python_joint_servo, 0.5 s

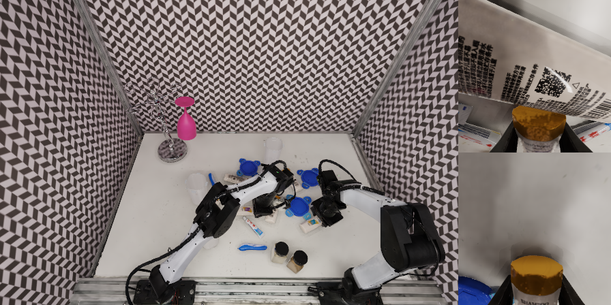R joints 8 93 50 -47 0 70, 253 -269 14, 0 0 -100, -88 -47 0, 41. L joints -51 140 120 -79 -7 36, 289 -18 15, -2 20 -98, -100 -5 1, 41. Camera -112 75 887, 63 2 -78, 1 -100 -2
right.servo_j([0.140, 1.616, 0.875, -0.817, 0.001, 1.222])
right.gripper.move(0.041)
left.servo_j([-0.893, 2.443, 2.088, -1.382, -0.120, 0.622])
left.gripper.move(0.041)

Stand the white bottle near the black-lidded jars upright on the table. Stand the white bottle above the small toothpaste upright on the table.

right.servo_j([0.123, 1.575, 1.053, -0.676, 0.126, 0.954])
right.gripper.move(0.038)
left.servo_j([-0.843, 2.045, 1.980, -1.329, -0.092, 0.512])
left.gripper.move(0.038)
